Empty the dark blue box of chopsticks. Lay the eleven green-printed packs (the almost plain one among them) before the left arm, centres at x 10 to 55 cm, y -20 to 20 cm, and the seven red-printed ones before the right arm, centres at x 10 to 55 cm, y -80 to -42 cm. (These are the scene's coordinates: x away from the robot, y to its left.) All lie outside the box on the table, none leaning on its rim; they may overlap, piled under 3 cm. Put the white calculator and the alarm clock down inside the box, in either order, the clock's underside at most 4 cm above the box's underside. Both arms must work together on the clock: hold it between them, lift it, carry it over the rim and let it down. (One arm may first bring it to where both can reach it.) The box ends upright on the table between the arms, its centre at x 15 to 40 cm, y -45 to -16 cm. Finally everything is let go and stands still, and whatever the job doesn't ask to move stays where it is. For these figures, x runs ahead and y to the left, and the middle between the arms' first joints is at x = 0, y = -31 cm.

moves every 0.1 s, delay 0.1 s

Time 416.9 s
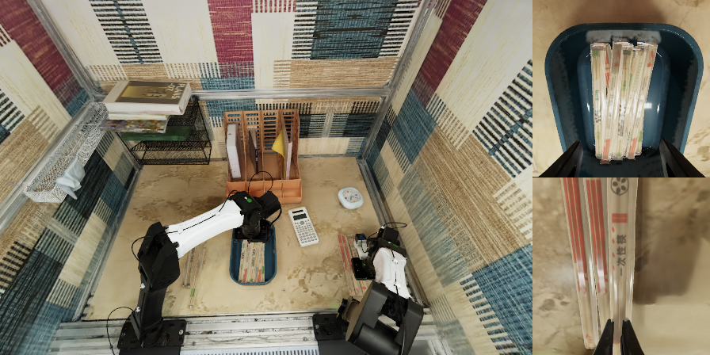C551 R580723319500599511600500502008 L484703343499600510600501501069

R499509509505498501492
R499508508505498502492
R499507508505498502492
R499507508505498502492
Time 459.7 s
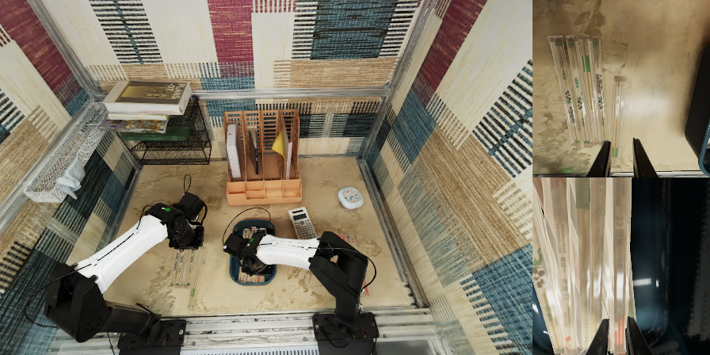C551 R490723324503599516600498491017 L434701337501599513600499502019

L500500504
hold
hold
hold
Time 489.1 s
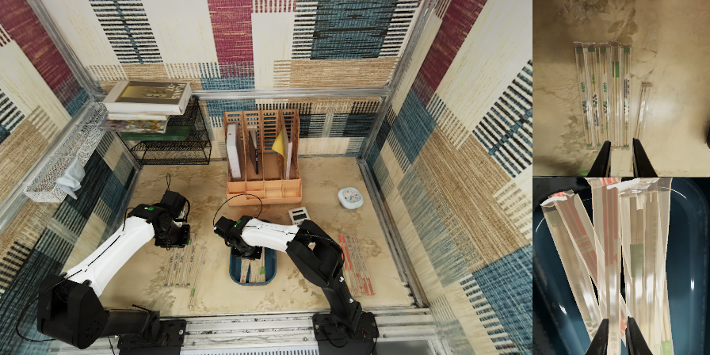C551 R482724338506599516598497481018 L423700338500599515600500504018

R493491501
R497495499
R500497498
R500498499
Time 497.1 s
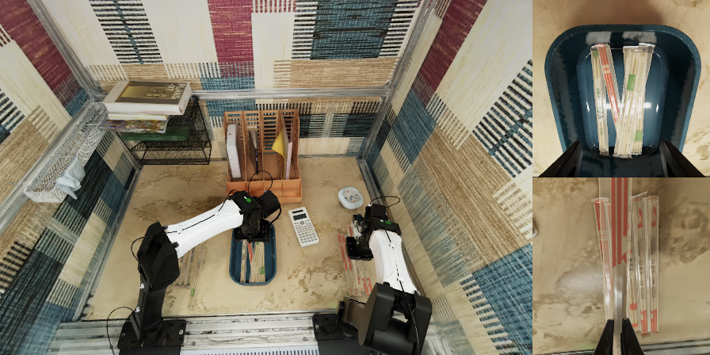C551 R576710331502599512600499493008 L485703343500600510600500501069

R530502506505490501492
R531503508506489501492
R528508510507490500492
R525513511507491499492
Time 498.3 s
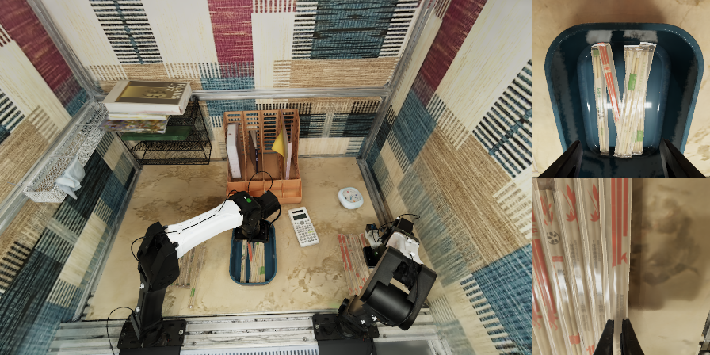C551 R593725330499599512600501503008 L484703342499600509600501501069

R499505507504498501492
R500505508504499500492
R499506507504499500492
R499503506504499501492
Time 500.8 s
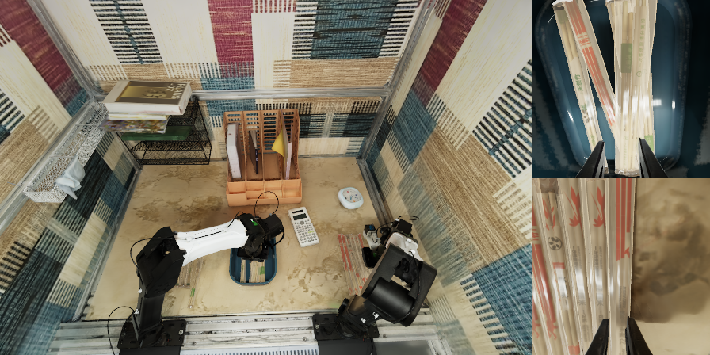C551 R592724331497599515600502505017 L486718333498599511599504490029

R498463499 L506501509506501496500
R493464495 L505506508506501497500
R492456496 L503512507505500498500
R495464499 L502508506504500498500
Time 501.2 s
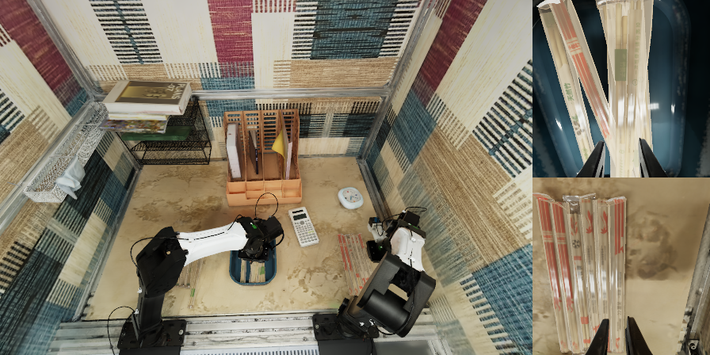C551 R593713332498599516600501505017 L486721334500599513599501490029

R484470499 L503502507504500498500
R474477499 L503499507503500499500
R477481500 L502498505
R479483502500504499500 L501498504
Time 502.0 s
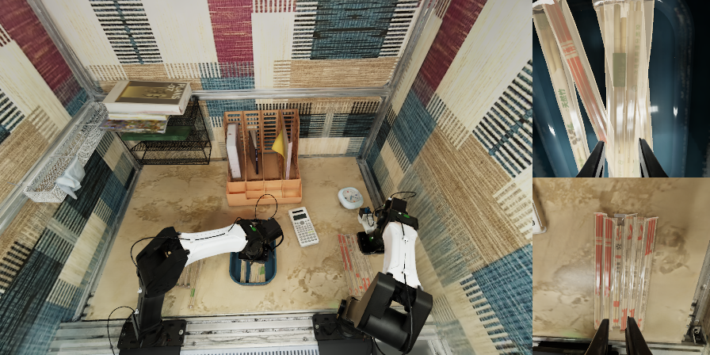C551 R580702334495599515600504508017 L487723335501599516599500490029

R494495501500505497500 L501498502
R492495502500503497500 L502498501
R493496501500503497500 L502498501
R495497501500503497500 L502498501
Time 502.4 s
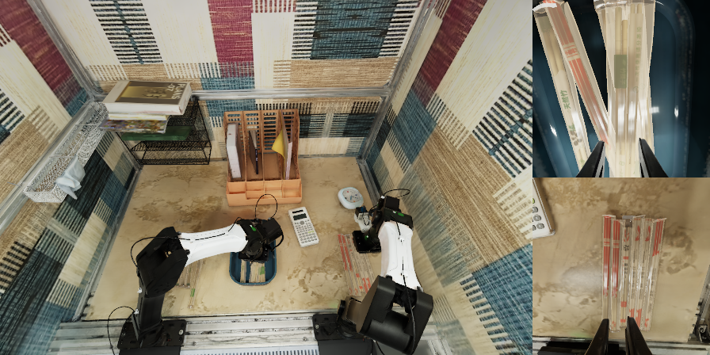C551 R577702334496599514600503506017 L487723335501599516599501489029

R495497501501503497500 L501499501
R494497501501503497500
R496497500501503497500
R499498499500503497500
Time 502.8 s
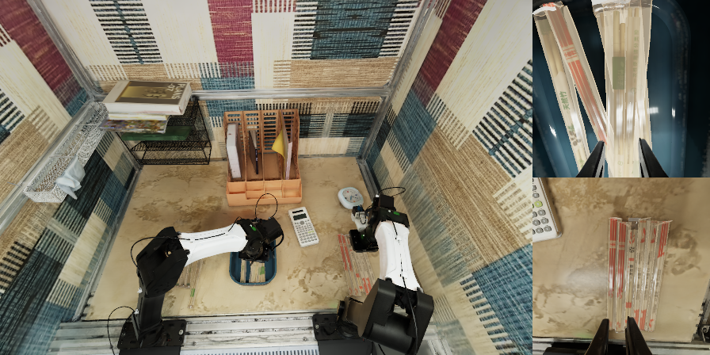C551 R575701335496599515600503506017 L487722335501599516599500489029

R502499498500503498500
R502499498500502498500
R502499499500502498500
R502499499500502498500
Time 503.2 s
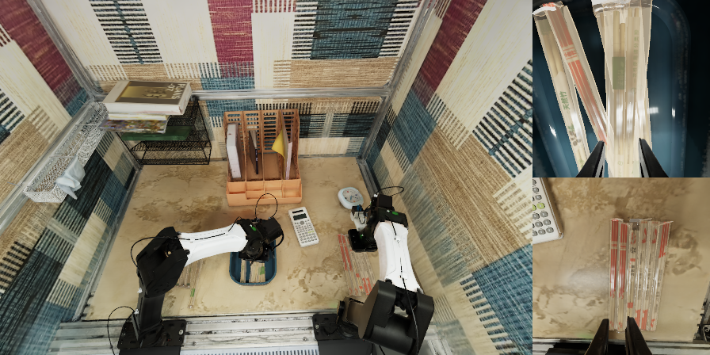C551 R574701335497599515600503505017 L487722335501599516599500489029

R502499499
hold
hold
hold
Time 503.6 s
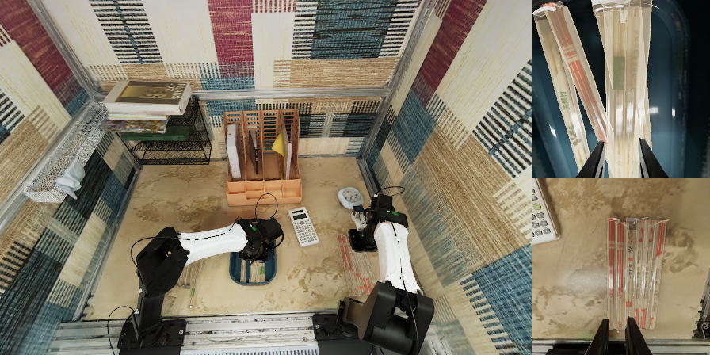C551 R575701335498599515600501503017 L487722335501599516599500489029

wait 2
L501501499
L502502497
L502505498
L501508498
L500510498
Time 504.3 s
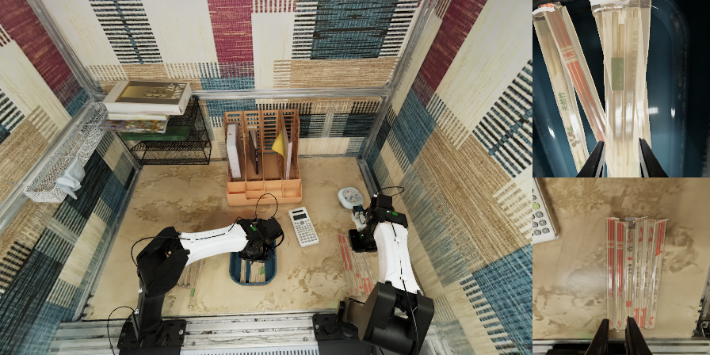C551 R575701335499599515600501503017 L487723336502599517599500489029

L499511497
L498511496
L496510496
L496508495
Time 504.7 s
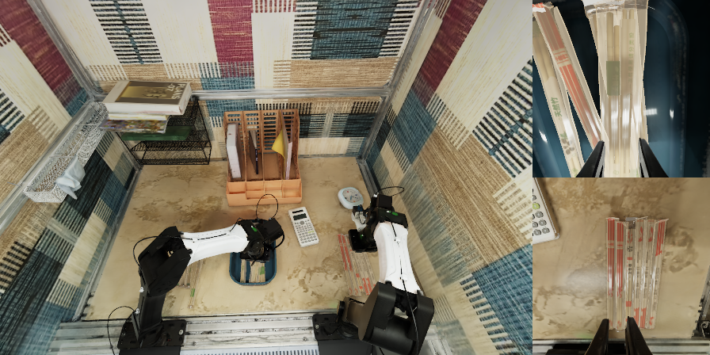C551 R575701335499599515600501503017 L488724336502599517599499489029

L496506495
L496506495
L495506495
L496505496
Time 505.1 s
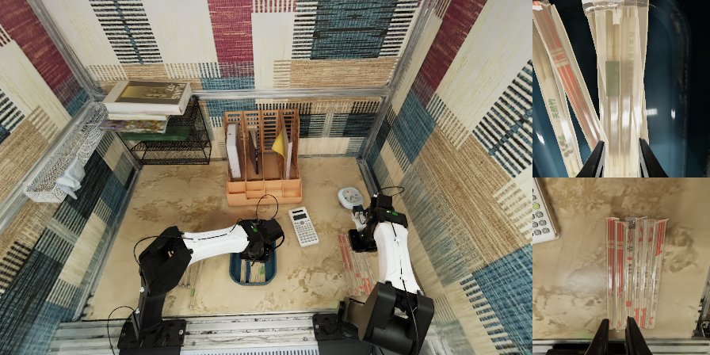C551 R575701335499599515600501503017 L488725336502598517599499489029

L498503497
L500501498
hold
hold
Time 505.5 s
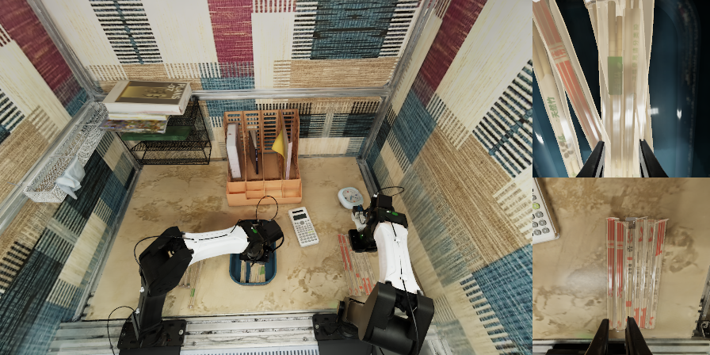C551 R575701335499599515600501503017 L488726335502599517599500489029

hold
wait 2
R488501501500500500540 L499500500500500500471
R476501503499500500540 L499500500500500500471
R472501503499501500533 L499485500500500500482
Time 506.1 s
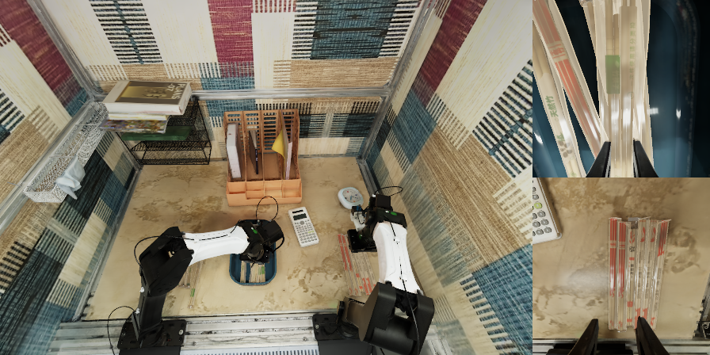C551 R572701335498599514600501505046 L488726335502599517599500489018

R476499503500504499513 L499470500500500500482
R481499501500506499507 L499455500500500500482
R488499501500506498500 L501455501
R489499501501505498500 L501447502502500497490
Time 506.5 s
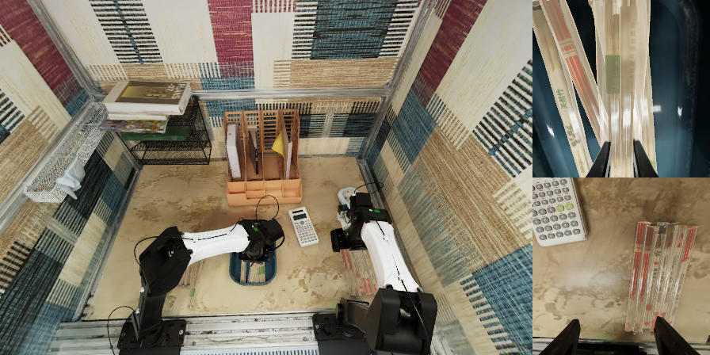C551 R563701336497599513600502508069 L487723335499599515599503489018

R487499502501505498500 L497442501502500497490
R482499502501504499500 L496435501502500497490
R488498503501504499500 L497446501502500496490
R485499504501505499500 L485456500502500497490
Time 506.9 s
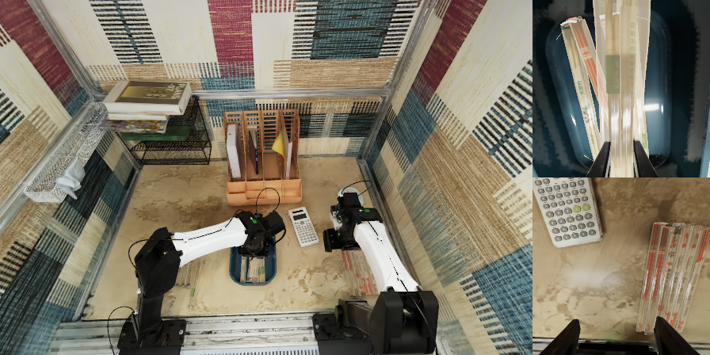C551 R557702335497599513600502508069 L487711335500599515599502489018

R479499505501505498500 L472466499
R470499507500504499500 L464471499
R469499509500505499500 L459473500
R470498512501507499500 L459477501502501498490
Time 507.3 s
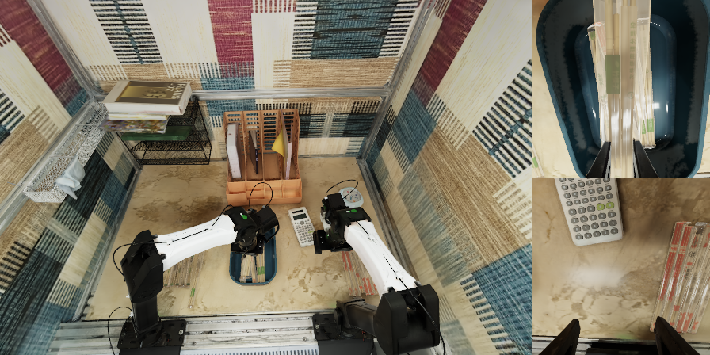C551 R548702335498599511600502509069 L480704334499599515599502490018

R469496514503507499500 L461480500502502497490
R468495515503507499500 L462484500502502497490
R467495515503507499500 L464486501502501496490
R467495515503507499500 L466488502502500496490
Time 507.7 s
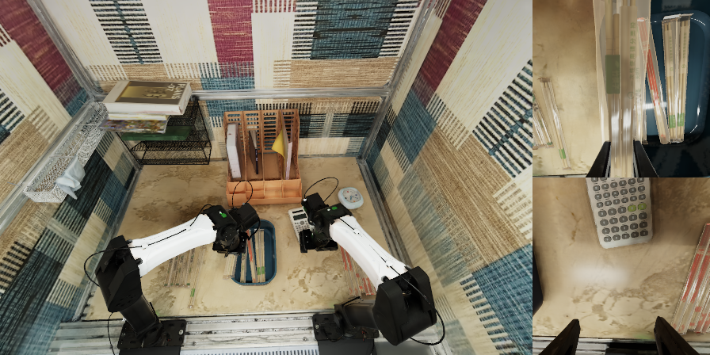C551 R537703335498600509600501508069 L466702334497599515600504492018

R466496515503507499500 L467490503502500495490
R466496515503506499500 L468492503503500495490
R466497515503506499500 L468493503503500495490
R466497515504506499500 L469493503503500495490
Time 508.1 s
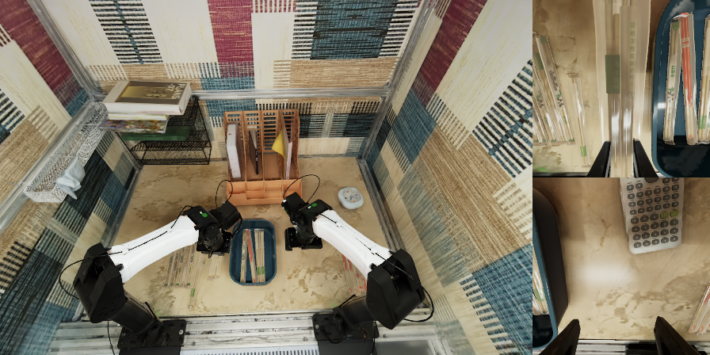C551 R524703337499600508600500507069 L452703333496599514600505496018

R465497514504506499500 L469493503504501495490
R465497514503505499500 L469493503504501495490
R464497514503505500500 L469494503504501495490
R465498514503505499500 L469494504504501495490
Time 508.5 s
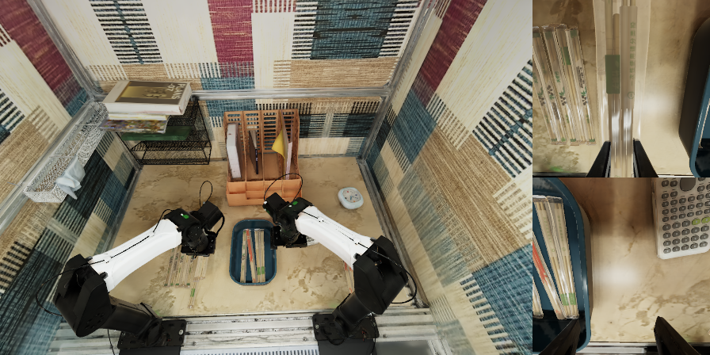C551 R513703338499600508600500506069 L441704333496599513600504499018

R466498512502505499500 L469495504504501495490
R466499512502504498500 L469495503504501495490
R467499511501504498500 L470495503504502496490
R467500510501504498500 L470497504504502496490
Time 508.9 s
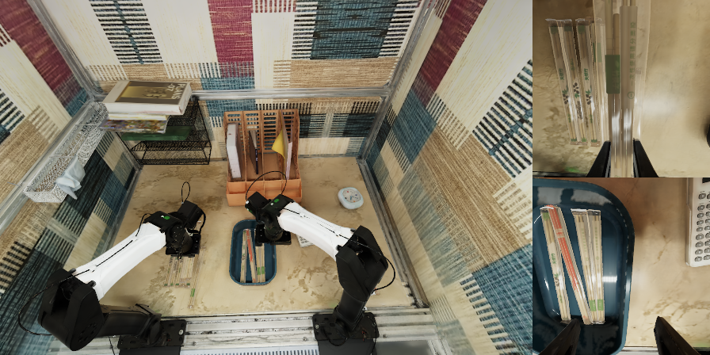C551 R501703340498600509600501505069 L429705332496599513600504503018

R468500509501504498500 L470498504504502496490
R468501508501504497500 L471502504505502496490
R468501508501504497500 L472504505505503496490
R480501507501504497500 L475509506506504497490
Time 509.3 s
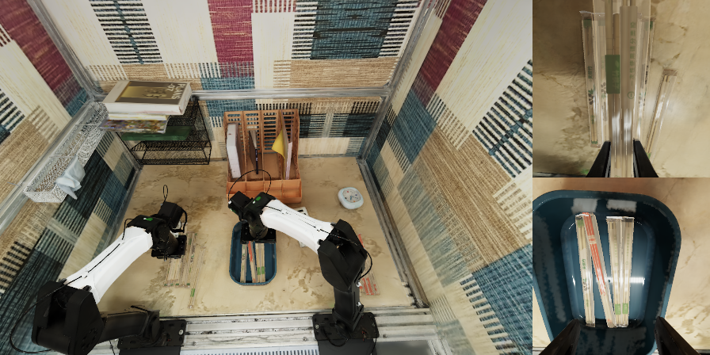C551 R488703342498600509600502504069 L417708331496599511600503507018

R493501505501503497500 L476512507506505497490
R503501504501503496500 L479516508507505497490
R504500505501503497500 L481517510508505497490
R502500506501502497500 L485517513508505497490
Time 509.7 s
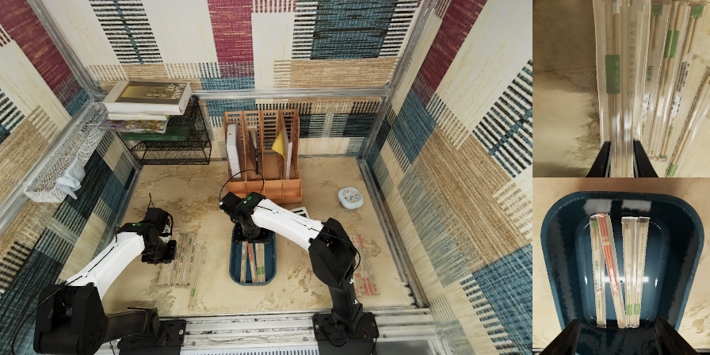C551 R485704342498600508600501503069 L407715330496599509600503508018

R502500507502502498500 L488516514508505498490
R501500506 L491514515507505498490
R502501504 L495507514507504498490
R502501503 L496504513507504498490
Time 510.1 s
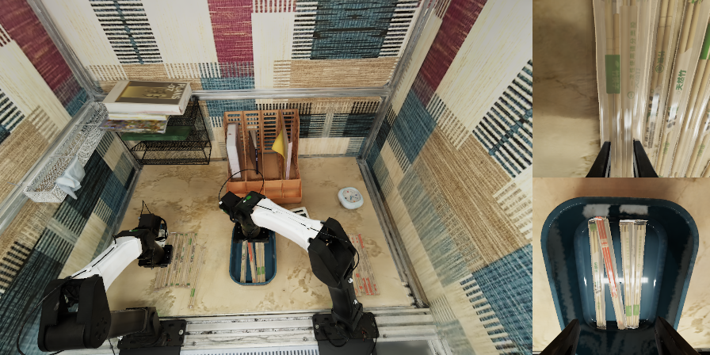C551 R485703343500600509600500502069 L403723330497599510600502507018

R501501502 L496503513507503498490
L496505510506503498490
L496505509505502498490
L497503509505502498490
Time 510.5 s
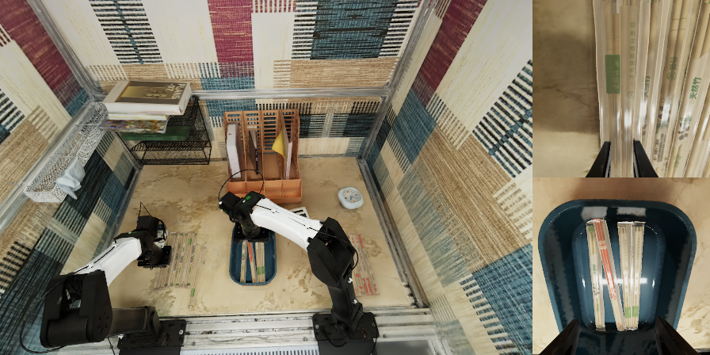C551 R485704343501600510600499502069 L401725330497599512600502505018

L497502510505502498490
L497503509505502498490
L498501509505502498490
L499500508505502498490
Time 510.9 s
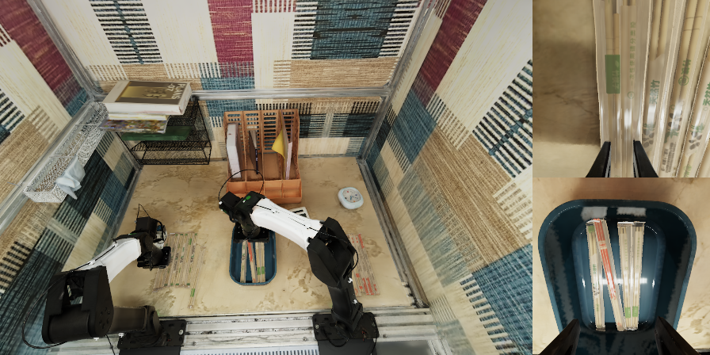C551 R485704343501600510600499502069 L399728331498599513600502505019

L500499506504502499490
L501498505503501499490
L501498504502501499490
L501497504502501498490
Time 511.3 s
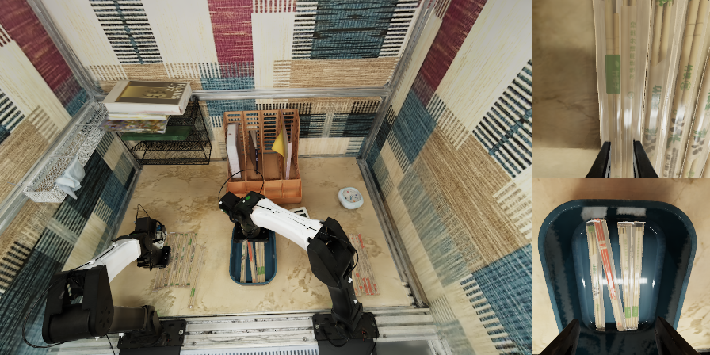C551 R485704343501600510600499502069 L399728332498599514600502505019

L501497504502501498490
L501497504
L501498504
L500497504
L500498503
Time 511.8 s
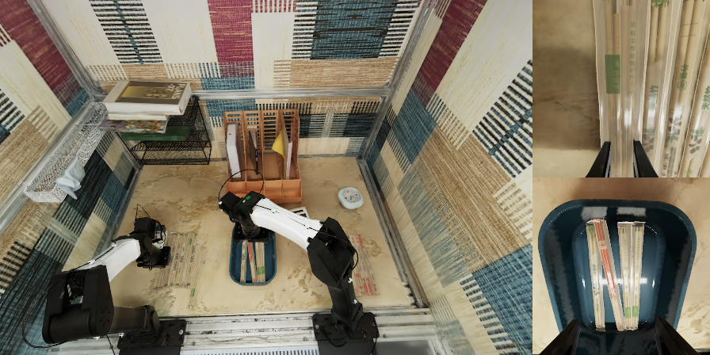C551 R485704343501600510600499502069 L400728332500599515600500504019

L499498503
L499498503
L499498502
L499498502
L500498502
L500498502
L500498502
L500498502
L500498502
L500498502
L500498502
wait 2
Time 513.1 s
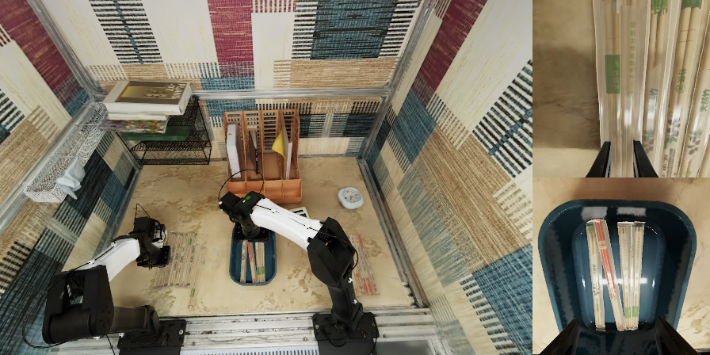C551 R485704343501600510600499502069 L399728333500599516600500504019

hold
hold
R496507491502493500460 L500500499500500501514
R492514482505486500460 L500500499500500501510
R492524479506485500467 L499500499500500500508
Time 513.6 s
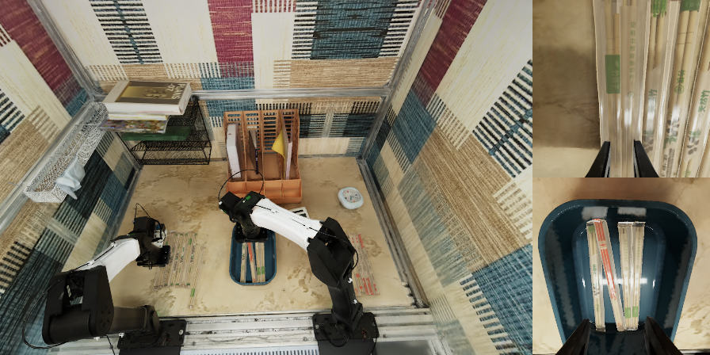C551 R485705342501600510600499503040 L399727333500599516600500504024

R491525481507486501488
R491518495508491504494 L500487498
R493515504508495505500 L501472499
R495513507507498505500 L500459499
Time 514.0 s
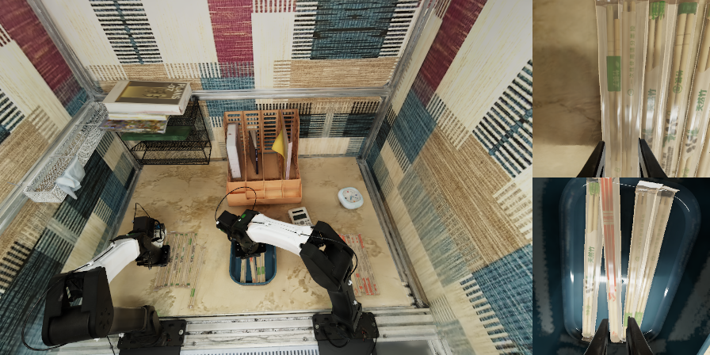C551 R484717335502599510599496516018 L399724333499598517600500504028

R496515506506498504500 L502455497
R497518504505498503500 L504458490496500500500
R498521504504498502500 L506462486493500500500
R499516503504499501500 L516468486492500499500
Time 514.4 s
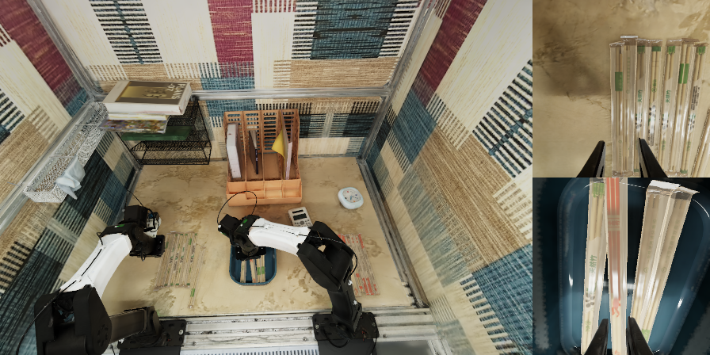C551 R483721336499599513599499516018 L399709336499597522600500504028

R500511503503499500500 L523474489492500499500
R501507502 L520486488493499500500
R502506501 L518494489493497500500
R503506500 L516500491494496501500
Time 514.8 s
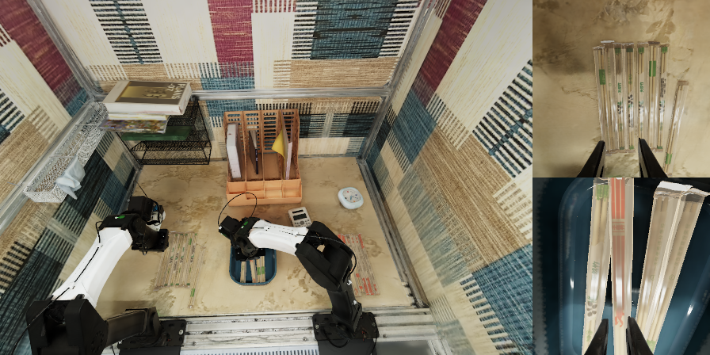C551 R482723336497599514599500516018 L406700336501598520600499500028

R504506500 L516499495495497501500
R504505499 L511500498497497501500
R502504499 L507502499497496502500
L506504499496497502500
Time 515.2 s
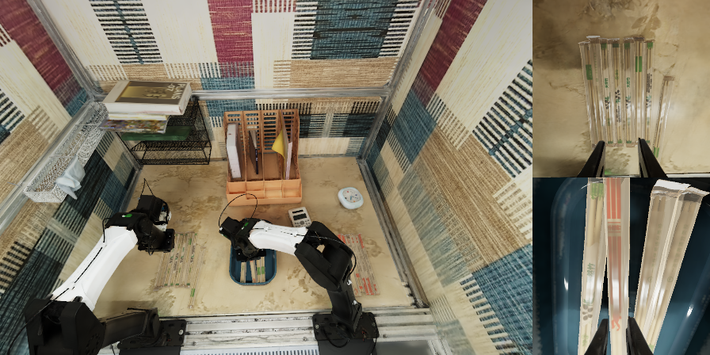C551 R483724337499599515599499516018 L412699335502598518600498501028

L508504499496498502500
L507504500496498502500
L506504499497498502500
L506504499497498502500
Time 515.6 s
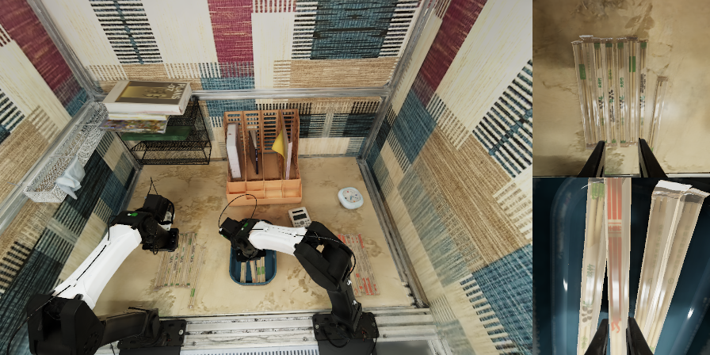C551 R483725337499599516599499517018 L415699335501598517600498501028

L505504499497498502500
L503504500497498502500
L500504500497498502500
L498504499497498502500
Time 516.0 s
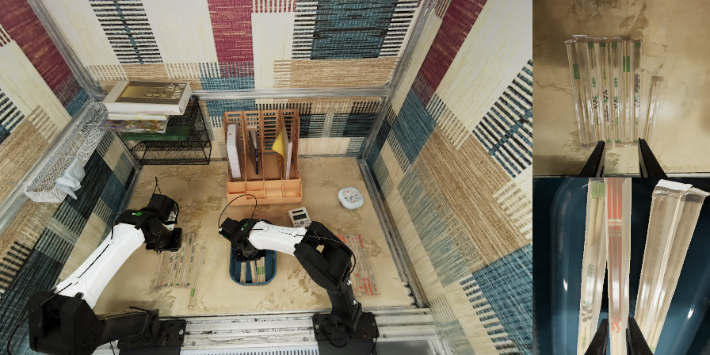C551 R483725337499599516599499517018 L417699336501599517600498502028

L497503499498499502500
L497503499498499502500
L498503499
L499502499
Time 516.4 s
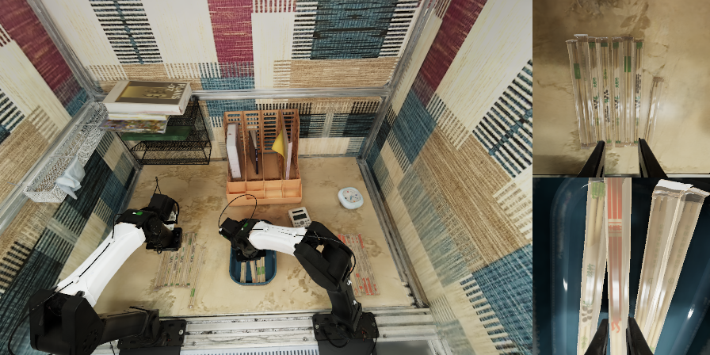C551 R483725337499599516599499517018 L417700336500599516600499503028

hold
hold
hold
hold
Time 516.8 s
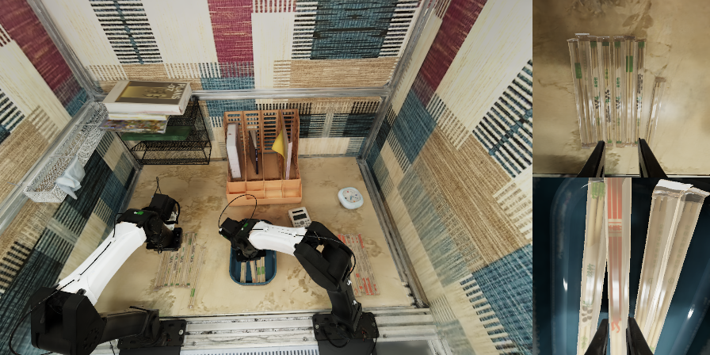C551 R483725337499599516599498517018 L417700336500599516600500503028

R500500498
R499501497
R499504498
R499507499
R499507500
R498508501
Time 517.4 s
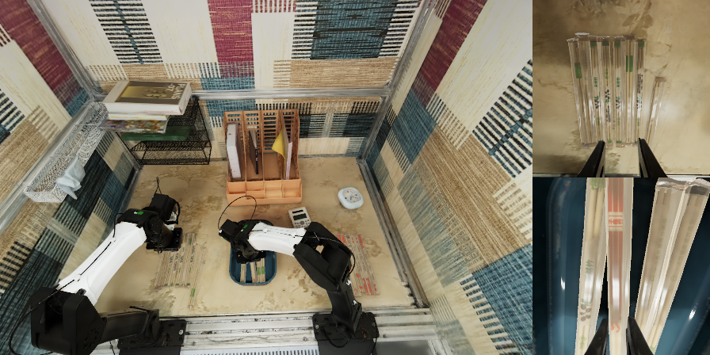C551 R483726335500599515598498518018 L417700336500599516600500503028

R497508502
R497507502
R497505502
R497502502
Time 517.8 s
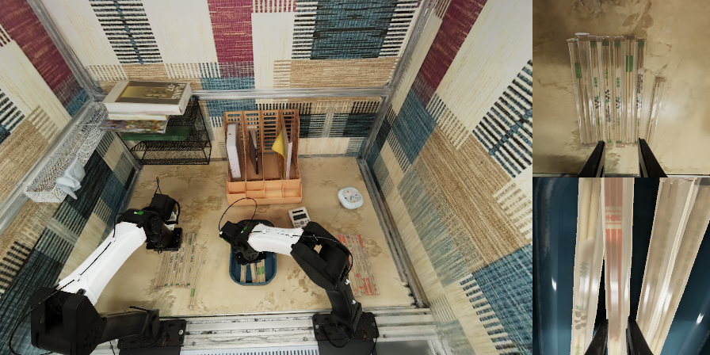C551 R483728335500599515598497518018 L417700336500599516600500503028

R497501502
R497501502
R497501502
R497501502
R497501502
R498501502
hold
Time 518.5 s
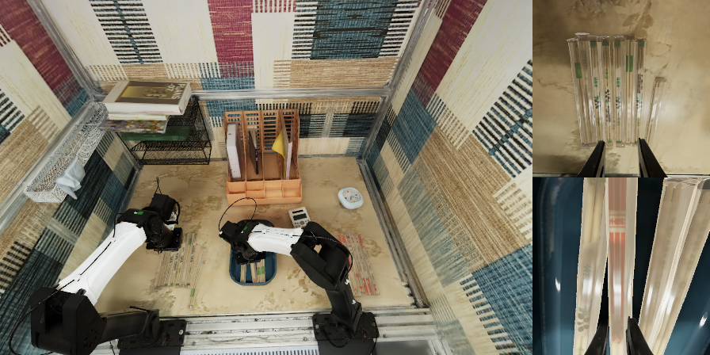C551 R482728336498599516598499518018 L417700336500599516600500503028

hold
hold
hold
R501501499500500500482
R501501499500500500482
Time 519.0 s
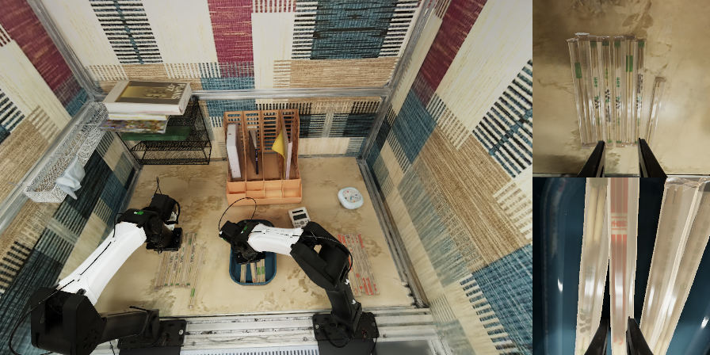C551 R482728336498599516598499517008 L417700336500599516600500503028

R503501499499500499492
R503501499499500499492
R503501499499500499492
R503486499 L507500501500500500540
R503471499 L515501502499500500540
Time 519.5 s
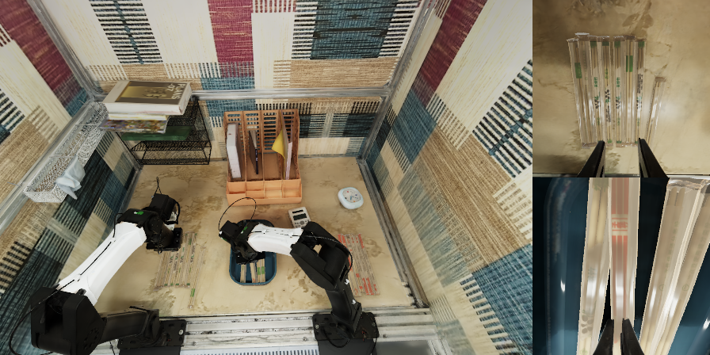C551 R482728336498599516598500517008 L417700336500599516600500503045

R501456499 L521501503499500500524
R499456501 L515502503
R497447503502500503492 L514503502499497501500
R499440501502500504492 L515503503499497501500
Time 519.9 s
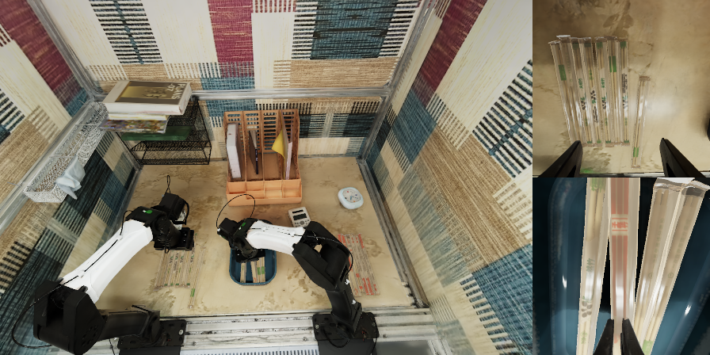C551 R483722336502599514598496518008 L424700336501599515600499501069

R500433501503500504492 L519503504
R500441501503500504492 L514503504499497501500
R512451499502500504492 L518503504499497501500
R525459498 L524503505500497502500
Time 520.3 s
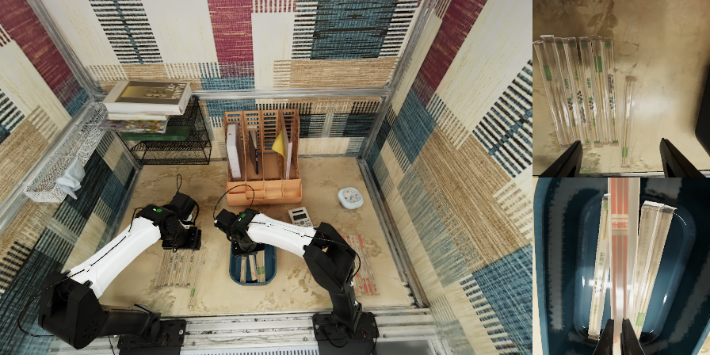C551 R482710336500599515598497517008 L430700337501599514600499501069

R535464497 L532503505499497502500
R539468498502500503492 L533504505499497502500
R539474497502499503492 L532504506499496501500
R537478496501498503492 L531504505499496502500
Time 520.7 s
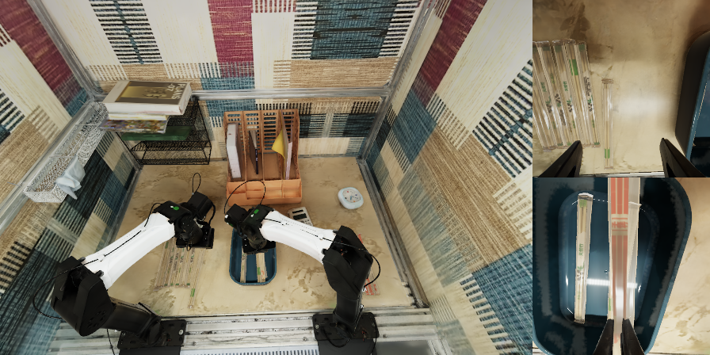C551 R492704335501599515599497515008 L441700338502599513600499499069

R537482497501497503492 L531505505499496502500
R536483497502498503492 L531505505499496502500
R536486497502498504492 L530506504499496502500
R534488497502498504492 L531505504499496502500
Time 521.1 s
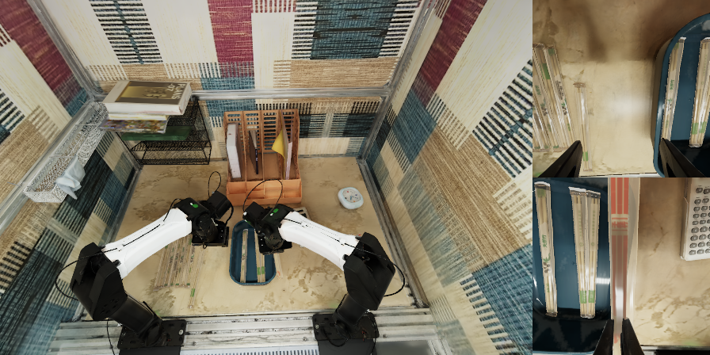C551 R505703334503599514599496514009 L453701339502599513600498499069

R534490499503498504492 L531505504498496503500
R533490500503498505492 L531506504498497503500
R532491500504497505492 L530507504498497503500
R531491501504497506492 L529508502498497504500
